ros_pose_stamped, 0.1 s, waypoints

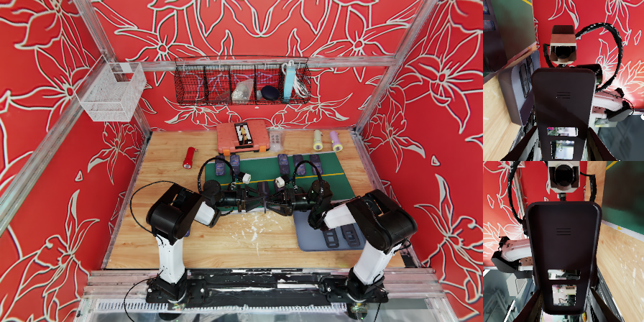R 261 -19 143, -1 100 -2, -2 -2 -100, 46. L 278 5 142, -2 -100 3, 1 3 100, 47. Camera -99 63 864, 61 2 -79, 0 -100 -2
right_pose: {position: {x: 0.2607, y: -0.0189, z: 0.1431}, orientation: {x: -0.713, y: 0.003, z: 0.009, w: 0.701}}
right_gripper: {position: 0.0461}
left_pose: {position: {x: 0.2781, y: 0.0052, z: 0.1424}, orientation: {x: 0.697, y: -0.001, z: -0.011, w: 0.717}}
left_gripper: {position: 0.0468}

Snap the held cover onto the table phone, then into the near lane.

right_pose: {position: {x: 0.2607, y: -0.0189, z: 0.1431}, orientation: {x: -0.711, y: 0.008, z: 0.008, w: 0.703}}
right_gripper: {position: 0.0695}
left_pose: {position: {x: 0.2787, y: 0.0047, z: 0.1429}, orientation: {x: 0.697, y: -0.001, z: -0.013, w: 0.717}}
left_gripper: {position: 0.0024}
